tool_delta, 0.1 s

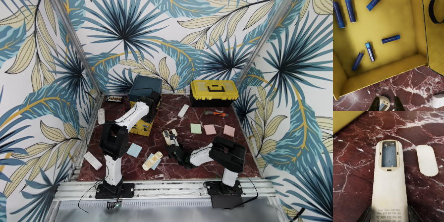R 78 886 378, -28 61 74, 93 -2 36, 43. L -70 770 512, -4 96 29, 43 -25 87, 18. Camera 901, 4 80 60, 100 -5 0

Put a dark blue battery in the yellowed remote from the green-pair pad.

R500500500500500500457 L524480545512497475501
